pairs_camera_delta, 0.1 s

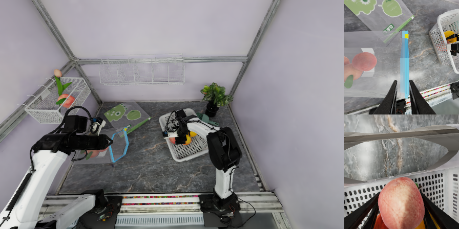R 24 164 835, -35 55 76, -18 -84 52, 77. L -326 142 631, 26 21 94, 96 -11 -24, 21. Camera 791, 0 -64 -77

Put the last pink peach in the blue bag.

R: position x=+0 y=-3 z=+1 rotation rx=+0.5 ry=+0.2 rz=+0.3 grip=-10 | L: position x=+0 y=+0 z=+0 grip=-5
